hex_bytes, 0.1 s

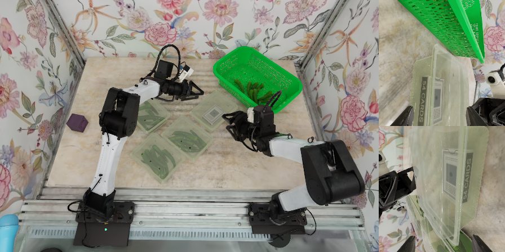R 159 793 487, -60 51 61, 36 86 -37, 58. L 46 802 634, 92 38 1, 36 -87 -34, 54. Camera 885, 1 86 51, 100 -1 0

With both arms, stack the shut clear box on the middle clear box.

80880D83D8008008006097F97FE84E8028078056D0
